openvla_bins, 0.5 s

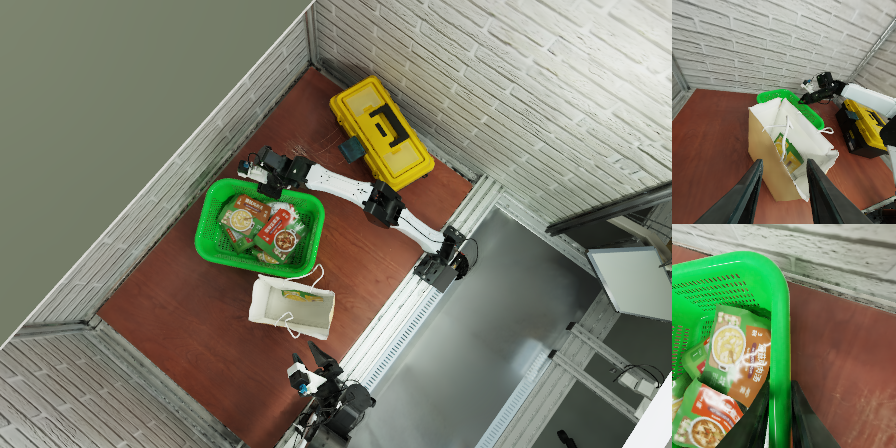R -235 -116 1391, -60 18 78, 20 -91 36, 19. L -76 309 1063, -52 -71 48, 75 -64 -15, 44. Camera 1443, 0 -17 -98

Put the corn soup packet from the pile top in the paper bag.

128 128 128 128 127 128 0 128 128 128 128 128 128 130
